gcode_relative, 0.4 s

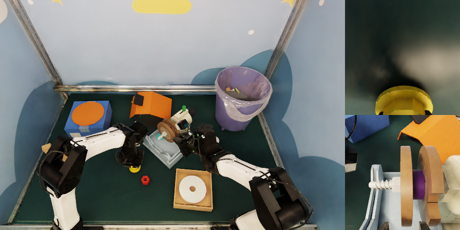R 355 -81 145, 63 64 -44, 71 -70 0, 26. L 281 116 28, -4 -4 -100, -9 -99 5, 33. Camera -133 -43 882, 64 -2 -76, 0 -100 2

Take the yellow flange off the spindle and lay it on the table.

T1 G91 G1 X0.0 Y0.0 Z0.0 A0.0 B0.0 C0.0 S25.1
T2 G91 G1 X-0.5 Y0.0 Z-0.4 A0.1 B-0.1 C0.0 S0.0
